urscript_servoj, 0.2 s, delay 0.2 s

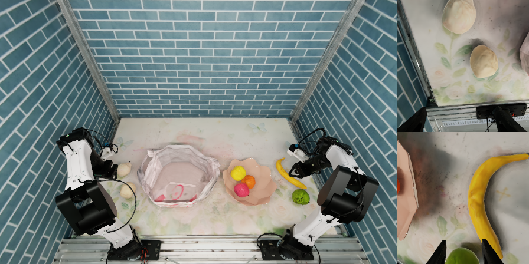R joints -29 101 76 -66 -21 -54, 299 -401 91, 15 33 -93, 43 -87 -24, 42. L joints 30 93 87 -85 0 36, 239 440 168, -2 -1 -100, -11 -99 1, 86. Camera -125 53 886, 65 0 -76, 0 -100 0
servoj([-0.5097, 1.7559, 1.3196, -1.1584, -0.3584, -0.9406]) # right
rq_move(140) # right
servoj([0.5242, 1.6209, 1.5125, -1.4817, -0.0017, 0.6352]) # left
rq_move(22) # left

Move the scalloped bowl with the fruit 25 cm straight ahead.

servoj([-0.6201, 1.4666, 0.9884, -1.1874, -0.6882, -0.4464]) # right
rq_move(155) # right
rq_move(23) # left
